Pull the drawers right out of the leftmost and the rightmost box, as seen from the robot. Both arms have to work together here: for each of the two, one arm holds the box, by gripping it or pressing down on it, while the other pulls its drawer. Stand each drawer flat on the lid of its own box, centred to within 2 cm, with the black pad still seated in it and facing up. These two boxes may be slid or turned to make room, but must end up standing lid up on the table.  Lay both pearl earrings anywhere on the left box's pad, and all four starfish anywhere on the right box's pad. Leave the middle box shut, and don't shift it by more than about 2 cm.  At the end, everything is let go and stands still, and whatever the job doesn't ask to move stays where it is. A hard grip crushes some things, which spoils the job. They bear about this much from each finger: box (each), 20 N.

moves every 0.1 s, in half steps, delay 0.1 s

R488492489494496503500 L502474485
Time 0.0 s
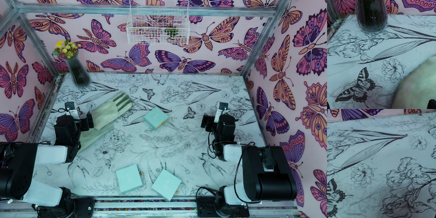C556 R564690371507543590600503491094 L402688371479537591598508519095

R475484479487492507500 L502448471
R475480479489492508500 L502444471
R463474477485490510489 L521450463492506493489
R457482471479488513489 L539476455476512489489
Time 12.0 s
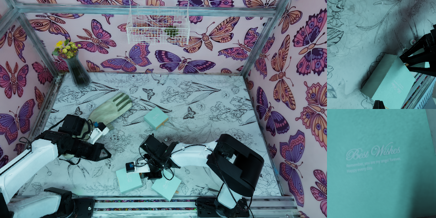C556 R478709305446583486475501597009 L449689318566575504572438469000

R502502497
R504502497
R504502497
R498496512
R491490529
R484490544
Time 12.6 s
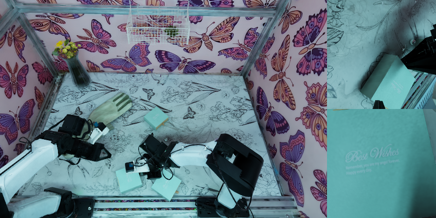C556 R477709306447583485475501597009 L449689318566575504572438469000

R485492551
R489496549
R489498544
R490498543 L506514501
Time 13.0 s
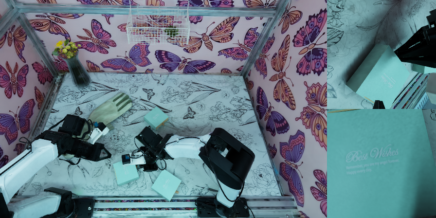C556 R474708314447584486475500597009 L449689318566575504572438469000

R488496546 L513528501
R490496547 L521542503
R488498546 L525548509
R496504528 L525544516503494499500
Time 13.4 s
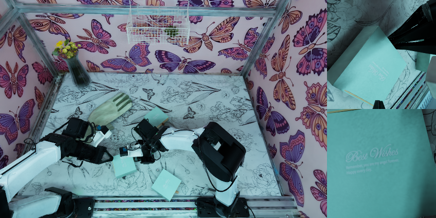C556 R470708323447584487475500597009 L451695316566575501572438468000

R503510511 L524538523504494497500
R508510498 L519532524505494498500
R510508499 L514528524505494498500
R509506500497500501509 L505524516503494502500
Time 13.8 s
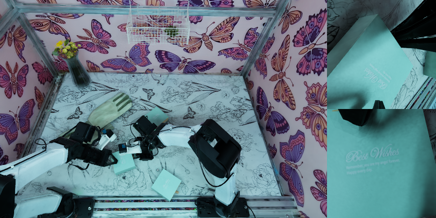C556 R470709324447583486475500597009 L454701316565576501572438469000

R509506500497500501509 L499520511501494503500
R509506500497500501506 L494516506500494504500
R509506500 L492520502497496505500
R508506498 L488524498495496509500
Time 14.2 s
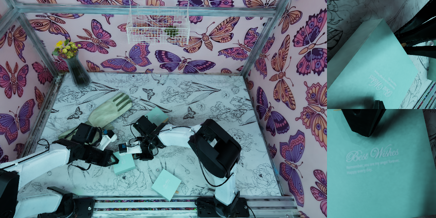C556 R470708324446583486475500597017 L454703317566575502572438470000

R506506497 L485528494494496510500
R505506496 L483530493493494512500
L483530493493494512500
L483530493493496512500
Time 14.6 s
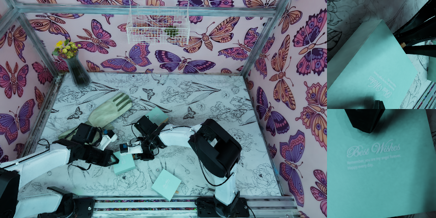C556 R471709324446583485475501597017 L454703317566575502572438470000

L483530493493496512500
L483530493493496512500
L482528492493496512500
L482530492493496512500
L482528492493496512500
L482530492493496512500
R500500500500500500492 L482530492493496512500
R500500500500500500492 L482530492493496512500
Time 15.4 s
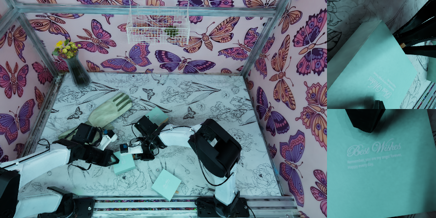C556 R471709324446583485475501597014 L455703317566575502572437470000

R500500500500500500495 L482530492493496512500
L482530492493496512500
L482528492493496512500
L483528490493496512500
R513500505 L483530490493496512500
R526500510 L482530492493496512500
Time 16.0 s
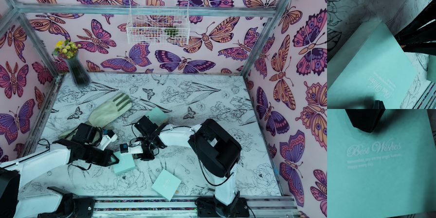C556 R471709324446583485475501597009 L455703317566575502572437470000

R544500516501500498500 L482530492493496512500
R557498521 L482530492493496512500
R570498523504500493500 L482530492493496512500
R573496525505500491500 L483530490493496512500
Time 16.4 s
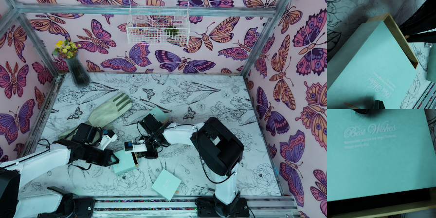C556 R476710327444581484475502597009 L455703317567575503572437470000

R574496523505498491500 L481530489492496514500
R573494520505498491500 L481530489492496514500
R555494512504498493500 L479530488492496514500
R550492510504498493500 L479528488492496514500
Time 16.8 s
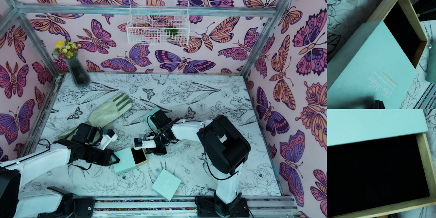C556 R486710331445582484476502597009 L455703318567574503571437469000

R544492507505496496500 L479528488492496514500
R546490508505498496500 L480528487492496514500
R535490503503498495500 L480528487492496514500
R529490502503498495500 L480528487492496514500
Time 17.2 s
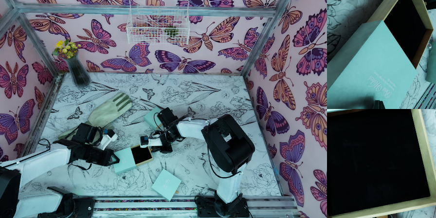C556 R491710333445582485476502597009 L455703318567574503571437469000

R527490501 L479528488492496514500
R529490502 L479528488492496514500
R530490503 L479528488492496514500
R528490500 L480528487492496514500
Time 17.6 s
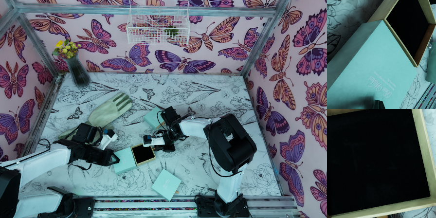C556 R494710334445582485475501597009 L455703318567574503571437469000

R528490500 L480528487492496514500
R524490498 L479528488492496514500
R518490496 L479528488492496514500
R515490494 L480528487492496514500
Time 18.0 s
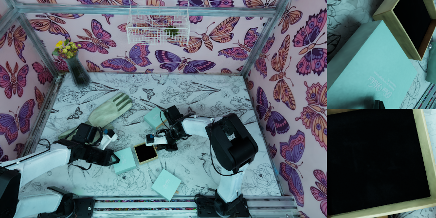C556 R496710335445582485475501597009 L455703318567574503571437469000

R510490494 L480528487492496514500
R510490494 L480528487492496514500
R509490496 L479528488492496514500
R505492498 L479528488492496514500
